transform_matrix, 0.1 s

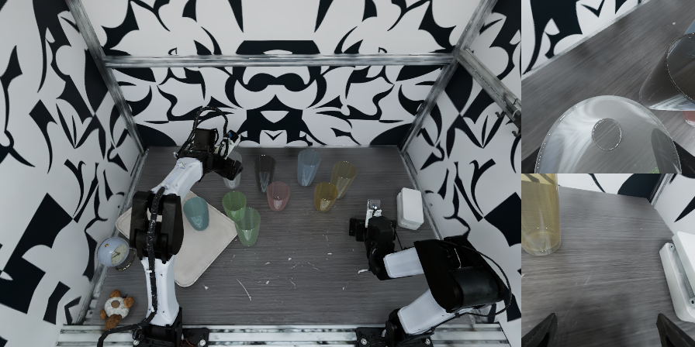R 361 -319 49, 86 -25 -45, -17 -96 22, 90. L 541 165 135, 56 -42 -71, -61 -79 -1, 81. Camera -118 66 894, 63 -1 -78, 0 -100 0
right matrix: 0.488 -0.165 0.857 0.361 0.112 -0.962 -0.249 -0.319 0.866 0.218 -0.450 0.049; gripper: 0.090
left matrix: 0.559 -0.610 0.562 0.541 -0.440 -0.793 -0.422 0.165 0.703 -0.011 -0.711 0.135; gripper: 0.081

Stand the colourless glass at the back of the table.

right matrix: 0.487 -0.166 0.857 0.361 0.112 -0.962 -0.250 -0.319 0.866 0.218 -0.450 0.049
left matrix: 0.547 -0.630 0.551 0.536 -0.449 -0.777 -0.442 0.156 0.707 -0.005 -0.708 0.135; gripper: 0.056
